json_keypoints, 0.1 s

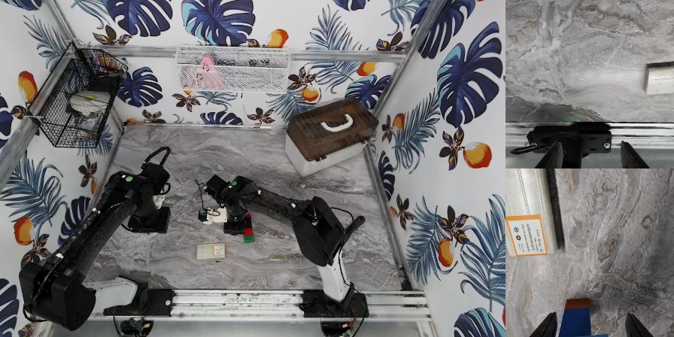R 233 20 80, 1 7 -100, 100 1 1, 55. L 178 248 170, -5 2 -100, 0 -100 -2, 49. Camera -123 -25 946, 57 -2 -82, 1 -100 2
{"right": {"points": [232.5, 11.7, 199.4, 195.5, 19.3, 79.5, 270.6, 20.1, 79.9]}, "left": {"points": [183.3, 245.6, 290.3, 177.7, 213.6, 169.7, 177.8, 282.8, 171.3]}}

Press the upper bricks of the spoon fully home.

{"right": {"points": [231.9, 27.1, 162.5, 194.1, 2.7, 45.3, 267.9, 2.8, 44.7]}, "left": {"points": [183.4, 245.5, 290.3, 177.7, 213.3, 169.7, 177.8, 283.0, 171.3]}}
